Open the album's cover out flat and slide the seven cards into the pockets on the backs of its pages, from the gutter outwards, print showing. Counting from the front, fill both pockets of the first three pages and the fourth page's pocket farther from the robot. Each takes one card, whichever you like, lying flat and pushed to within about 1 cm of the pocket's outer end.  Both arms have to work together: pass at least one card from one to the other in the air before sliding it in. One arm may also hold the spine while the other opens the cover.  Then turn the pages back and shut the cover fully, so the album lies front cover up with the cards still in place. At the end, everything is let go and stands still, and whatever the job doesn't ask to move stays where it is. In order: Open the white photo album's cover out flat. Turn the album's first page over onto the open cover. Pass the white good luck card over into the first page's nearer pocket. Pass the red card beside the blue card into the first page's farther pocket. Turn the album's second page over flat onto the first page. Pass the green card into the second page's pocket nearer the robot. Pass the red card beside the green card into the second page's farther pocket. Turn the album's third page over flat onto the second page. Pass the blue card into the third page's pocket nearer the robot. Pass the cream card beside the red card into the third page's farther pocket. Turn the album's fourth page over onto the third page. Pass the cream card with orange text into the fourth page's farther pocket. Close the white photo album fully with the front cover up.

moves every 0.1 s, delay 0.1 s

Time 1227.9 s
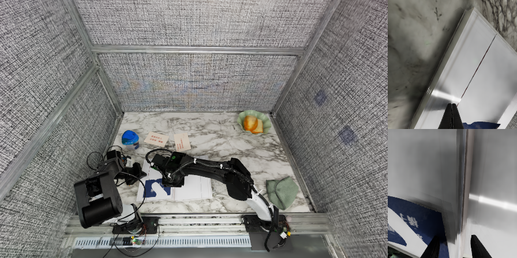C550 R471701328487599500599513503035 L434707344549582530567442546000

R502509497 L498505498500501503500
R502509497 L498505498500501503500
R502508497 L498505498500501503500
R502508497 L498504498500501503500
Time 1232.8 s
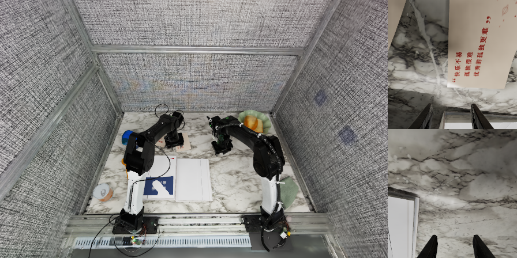C550 R539698373501600495596500529041 L474704386507600502597493524045

R518494519505495503500 L511494514500501503500
R516495517505495502500 L510495510500501503500
R514496515504496502500 L508494506
R512494514504497502500 L507492506500500501500
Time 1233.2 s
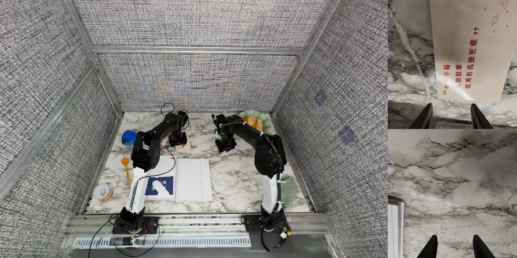C550 R543699376502600496595500532041 L477706390503600501597497522045

R510492513504497503500 L507491506500500501500
R509491513505498503500 L507491507
R509490514506498503500 L507491506500500501500
R508490514506498503500 L507492505
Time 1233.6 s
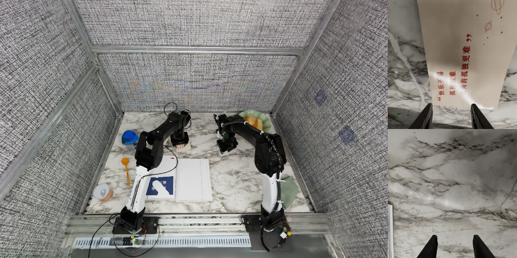C550 R546701378502600496594499535041 L478708392500600500598500521045

R507490512505498503500 L506490504
R505490510504499503500 L504489502
R504489509504499503500 L502488501
R502488509505500503500 L502487502
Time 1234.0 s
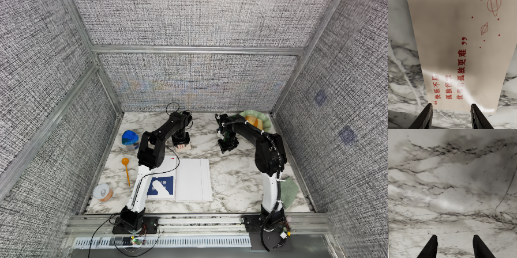C550 R547701379503600496593499536041 L479709392499600500598501521045

R502487509505500503500 L503487502
R502486509505500503500 L503489502
R502486508505500503500 L502492500
R500487507505500503500 L502495499
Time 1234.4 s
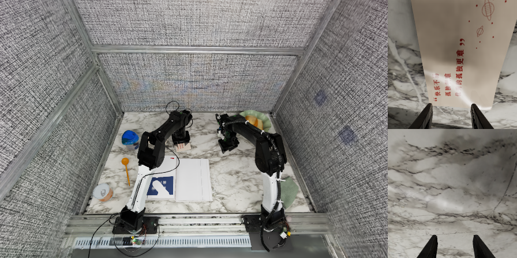C550 R548701380502600496593499536041 L479707393499600500598501521045

R498488505504500503500 L502496499
R497488503504500502500 L502496500
R498491502503500502500 L502496501
R498495501 L502496501
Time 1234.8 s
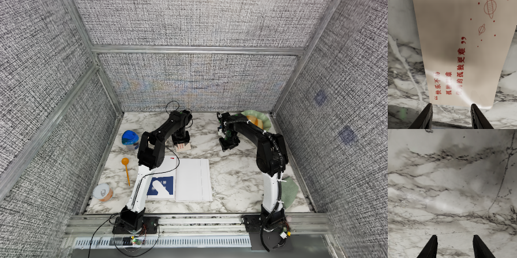C550 R548699381501600499593499536041 L479706393499600500598501522045

L502496501
R499502499 L501497501
R499502498 L501497501
R500502499 L500497501
R500502499 L500497501
R500502499 L500498501
R500502499 L500498501
R500502499 L500498501
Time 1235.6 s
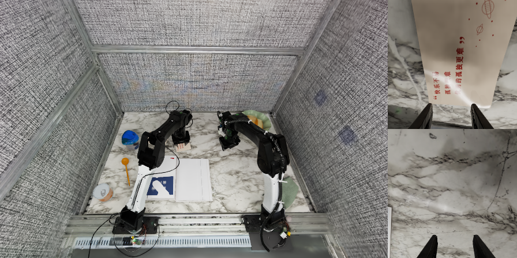C550 R548698381500600501593500536041 L480706393500600500598500522045

R500502499 L500498501
R500502499 L500498501
R500502499 L500498501
R500502499 L500498501
R500502499 L500498501
R500502499
R501502499
R501502499
R501502499
R500502499 L501505501
R500502499 L502511501
R500502499 L502515501
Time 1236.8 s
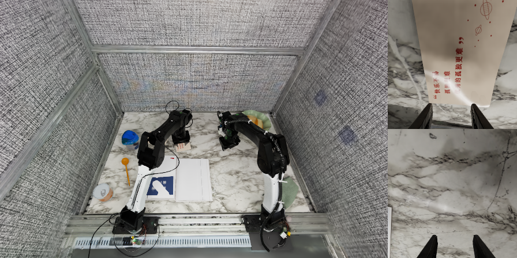C550 R548698381500600501593500536041 L480706393500600501598500522045

R501502499 L501520499
L500524497
L499524496497501502500
L499525494496501502500
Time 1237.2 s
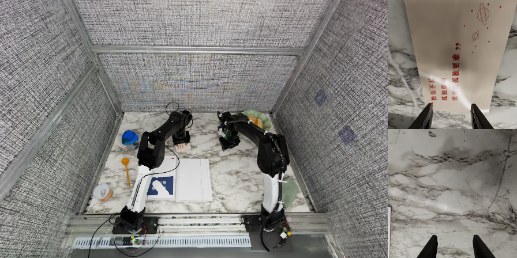C550 R548698381500600500593500536041 L480708394501600503598499522045

L497528491494501503500
L497528490494500503500
L497526490494500503500
L502525489494501503500
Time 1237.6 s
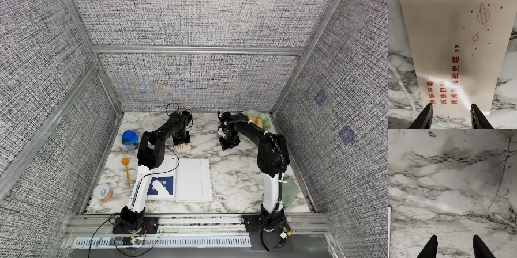C550 R548698381500600501593500536041 L480709394501600503598498522045

L508523487495502503500
L514523485495503503500
L518523485496503503500
L520523484496502503500
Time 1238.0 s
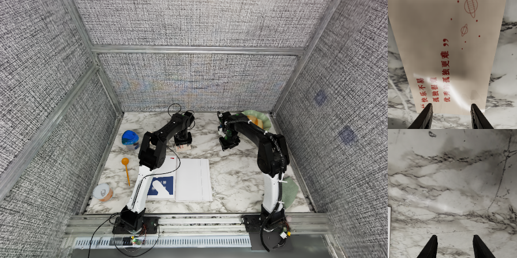C550 R548698381500600501593500536041 L484709393501600503598498519045

L521523484496502503500
L521523485496502504500
L522523486497502504500
L522522488497501504500
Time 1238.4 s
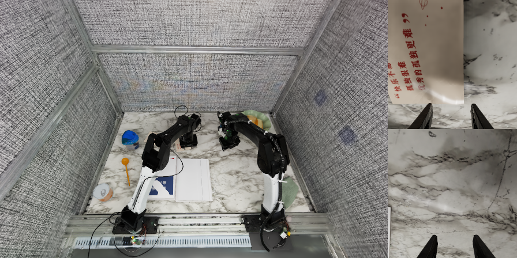C550 R548698381500600500593500536041 L492709389502600504599498514045

L521523488497501504500
L520523488497501505500
L519524487497501506500
L517524487497501506500
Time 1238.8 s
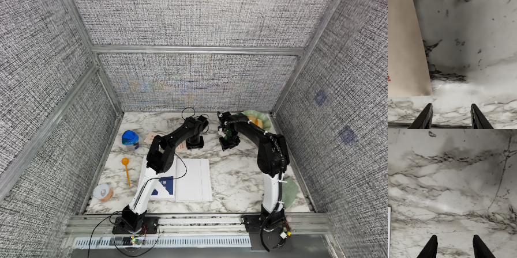C550 R548698381500600500593500536041 L503709387503600506599496510045

L515524487497501506500
L511524488497501506500
L509524490497500506500
L502524493496499507500
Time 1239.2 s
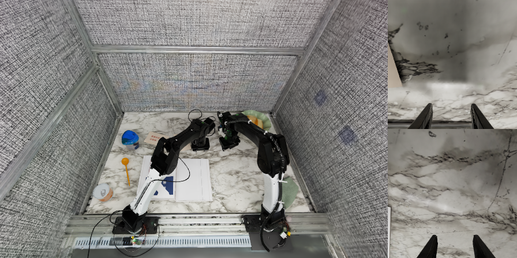C550 R548698381500600500593500536041 L510709384504600507600495507045

L497524495496499507500
L489516499497498506500
L484508501498497505500
L485500501498498505500
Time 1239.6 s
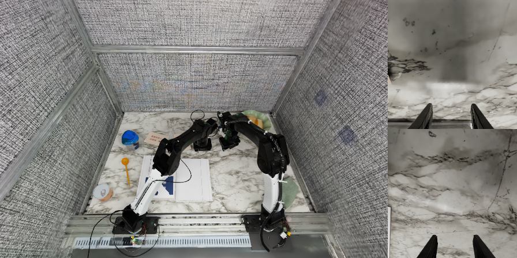C550 R548698381500600500593500536041 L512709384504600507600496507045

L488493500498498505500
R490502502500499500500 L475488505498495504500
R480504503 L462490511498492504500
R479504505 L457498509497492505500
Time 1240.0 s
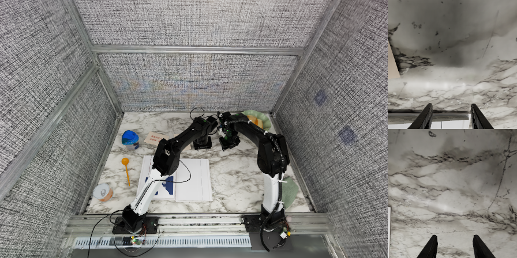C550 R547699381500600500593500536041 L510704385504600507599495509045

R474503505500498500500 L452502510496491505500
R474501505 L452505509497491504500
R474501505 L451508509497491504500
R482500503 L463509506497493503500
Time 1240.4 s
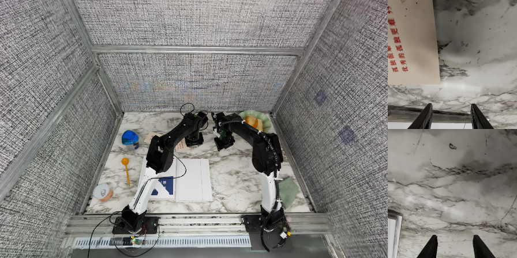C550 R540701383500600500592500538041 L497703388502600505598497518045

R482501502500500500500 L464507510498493502500
R481501502 L463508510499493502500
R476502504500499500500 L456508511498492502500
R481501503 L465507508498494502500
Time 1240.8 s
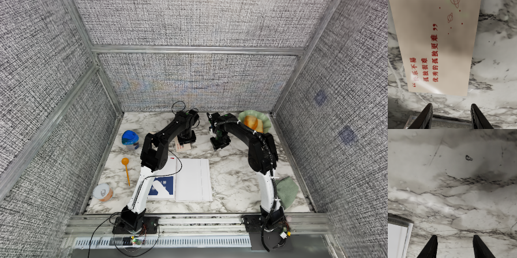C550 R534702384500600501592500539041 L485703392501600504596498528045

R481502502 L464506510498494502500
R481501501 L463507508498494501500
R477502503499500499500 L457508509497493501500
R481501501 L465508506497494501500
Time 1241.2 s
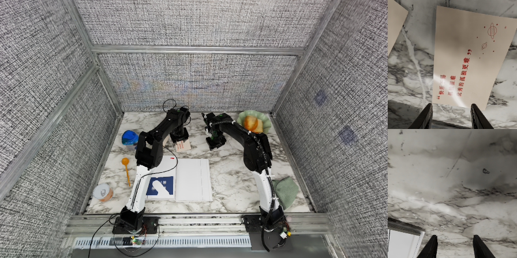C550 R529703385499600501592500540041 L476703396501600504594498535045

R482502500 L463508507497494501500
R482502499499500499500 L463508507497494501500
R479502501 L461508507496493501500
R482502500 L468508505496494501500
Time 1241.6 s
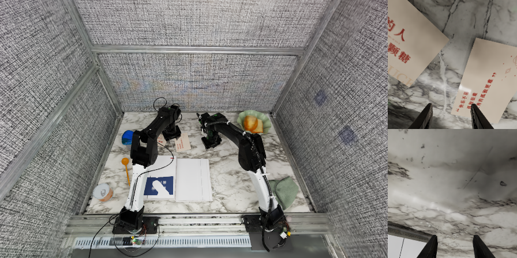C550 R522704386499600501591500541041 L463703400500600504590498543045

R484502499499499499500 L470509505496495501500
R488502499 L475514502495496501500
R489501500 L478516501494497501500
R490501499 L479519500494497501500
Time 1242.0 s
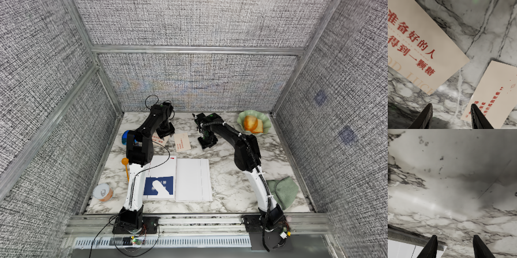C550 R518705387499600500591501542041 L456700403501600506587496549045

R490501498 L481521500494497501500
R491501498 L484524497493498501500
R492501498 L486524497492499501500
R493500498 L487524498493499501500
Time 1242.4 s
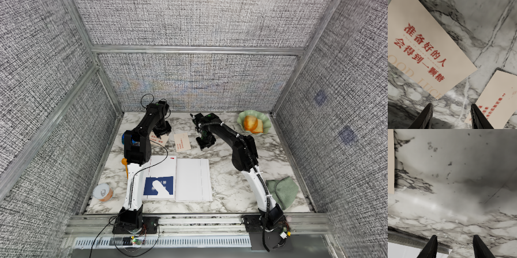C550 R516705387499600500591501542041 L452699405501600507586496552045

R493500499500499499500 L487523498493499501500
R493500499 L486523497493498501500
R494500499 L489523496493499501500
R496501498 L492524495493499501500
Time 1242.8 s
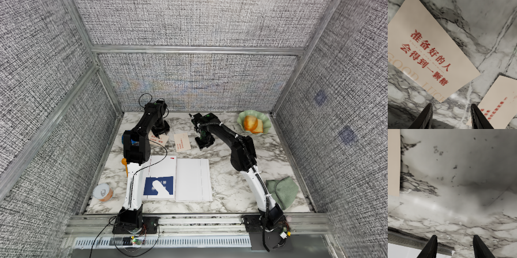C550 R514706387499600500591501543041 L449699406501600507585496553045

R498500498 L494524494493500501500
R498500498 L496524495493500501500
R498500498 L495524495493500501500
R498500499 L495524495493500501500
L496521494494500501500
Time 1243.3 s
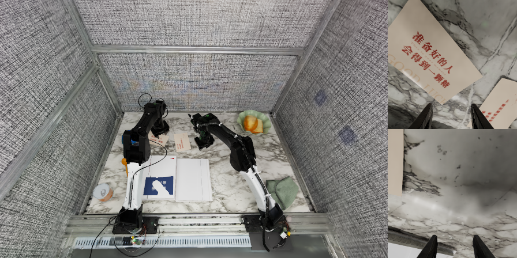C550 R513706387499600500590501543041 L448702405500600504585498553045

L496512496496500501500
L498503497
L499501498
hold
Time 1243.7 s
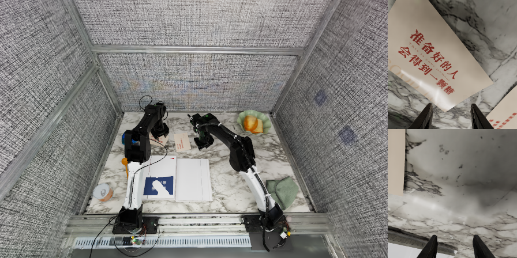C550 R513706387500600500590500543041 L448705405500600501585499553045

hold
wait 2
R509499499500501501500 L514501495500504500500
R518498498 L528501490500509500500
R526496496500502501500 L540502486500512500500
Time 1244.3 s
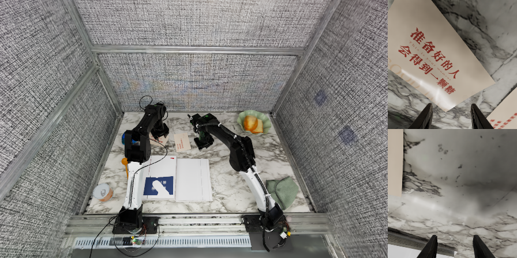C550 R515709385503600497590499543041 L448707403500600499585501552045

R519484502503501503500 L537496490502511500500
R518474508506501505500 L540490492504512499500
R518474507507500505500 L539486493505512499500
R524479501505500504500 L541485491505513499500
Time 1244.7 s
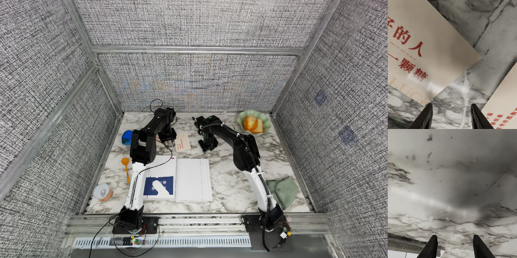C550 R521709384503600496591499540041 L460710398499600495591503542045

R519482501504500503500 L533482494506510498500
R519483503504500504500 L537481493506511498500
R520483503505500504500 L539481492506511498500
R525483500504500503500 L544481490506513498500
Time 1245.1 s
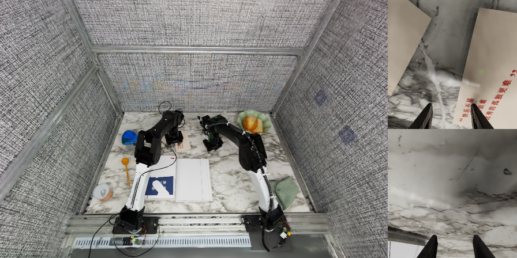C550 R529707383503600496592499538041 L471711394498600495595504530045

R520482502504499504500 L536481493506510497500
R525481502505499504500 L523486498506507497500
R529482499505499503500 L510490503506503497500
R525483498504499503500 L503491505505500498500
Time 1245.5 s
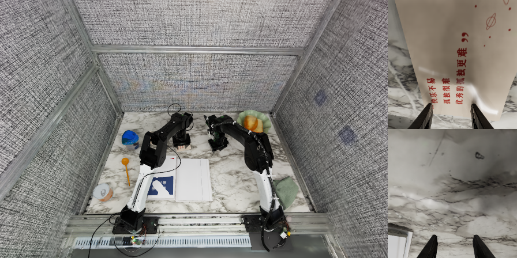C550 R536706382503600496593499537041 L480712391498600496598503521045

R523482501505500503500 L502491505505500498500
R520484502505499503500 L502493504504500498500
R521486498504499503500 L502495504504500498500
R520486499504499503500 L502496504504500498500
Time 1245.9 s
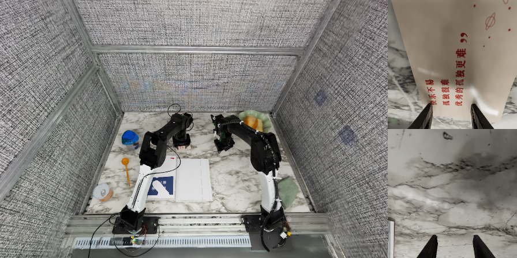C550 R544704381502600497594499535041 L480712391498600496598503520045

R514486500504499503500 L502497504504500498500
R507487501504498503500 L501499503504500498500
R503488501503498503500 L502502503503500498500
R502489500503498502500 L502502503503500499500
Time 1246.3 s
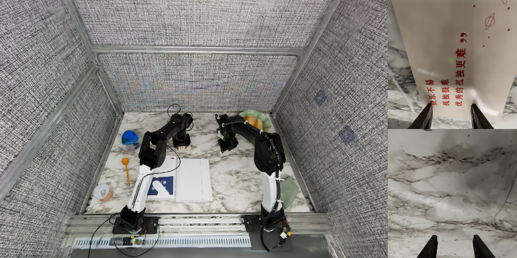C550 R547704381502600497594499535041 L480712391499600497598502520045

R502489500503498502500 L501505502
R502489500503499502500 L501507501501500499500
R502489500503499502500 L500508501
R502490500503499502500 L500510500500500500500
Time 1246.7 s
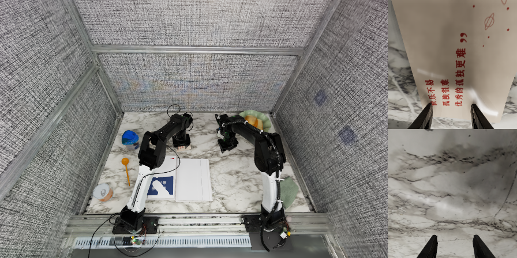C550 R547703381502600498594499535041 L480712391499600498598502520045

R501493501 L500511499
R500498500 L500511499
L500511499
R500502499 L500511500
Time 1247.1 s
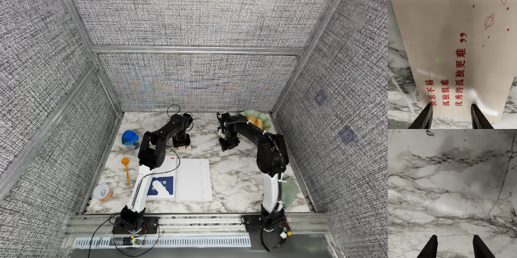C550 R548700381501600500593499536041 L480712391499600498598501520045

L500511500
L500511499
L500511500
L500511499
L500511499
L500511500
L500511499
L500511499
L500511500
L500511500
L503511498
L507511497
L511511496
L513511495500501500500
L514511495
L516511495
L519511494500501500500
L520511493500502500500
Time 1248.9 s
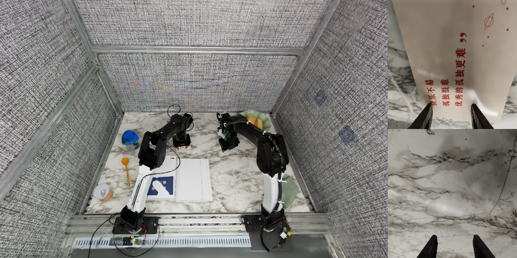C550 R548701381501600500593499536041 L481712391499600499598501520045

L520511493
L516511494
L512511494
L510511495
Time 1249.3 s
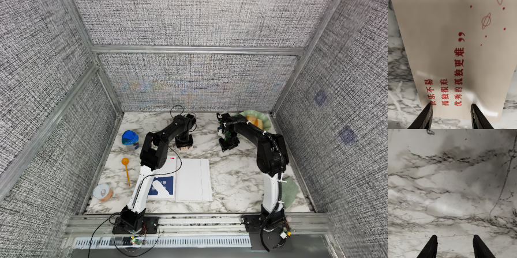C550 R548701381501600500593499536041 L484712391499600500598501518045

L509511495
L508511496
L508511496
L508511496
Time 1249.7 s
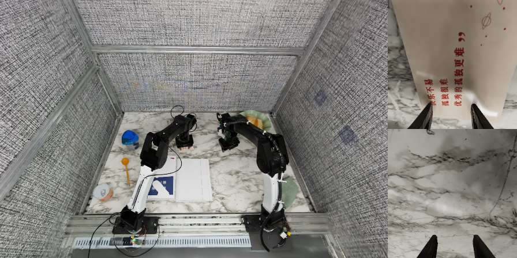C550 R548701381501600500593499536041 L485712391499600501598501518045

L506510496
L504510496
L504510496
L503510496
L503510496
L503510496
L503510496
L502510495
L502510496
L502510495
L502510496
L507510494499503501500
L512510492499505501500
L520510490499507501500
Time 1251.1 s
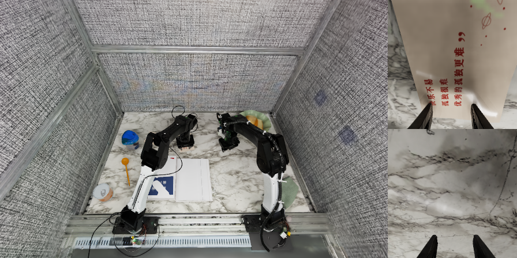C550 R548701381501600500593499536041 L486712391499600501598501518045

L527510488499508501500
L530510487499508501500
L529510486499508501500
L527510485498507501500
